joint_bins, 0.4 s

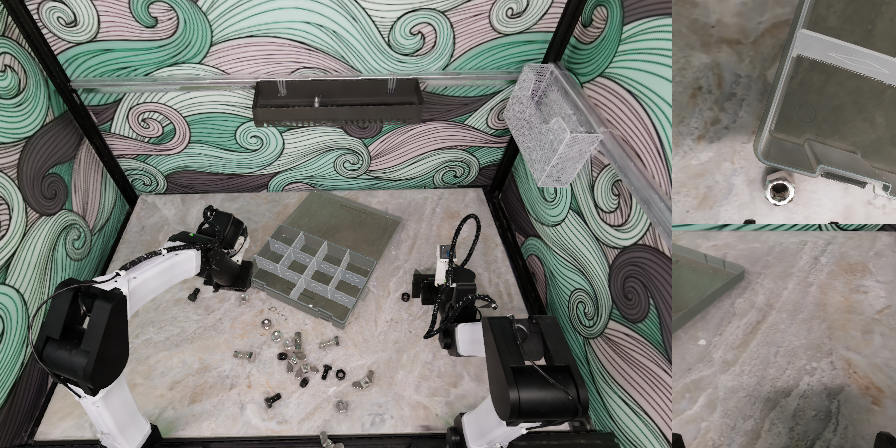R joints 1 90 23 40 1 0, 387 -309 76, 90 -2 -44, -2 -100 1, 93. L joints -19 104 73 -42 0 -10, 375 169 71, 29 -10 -95, -17 -98 5, 36. Camera -131 -66 881, 65 0 -76, -2 -100 -2

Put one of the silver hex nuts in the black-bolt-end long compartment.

128 128 128 128 128 128 255 128 128 127 129 128 129 102
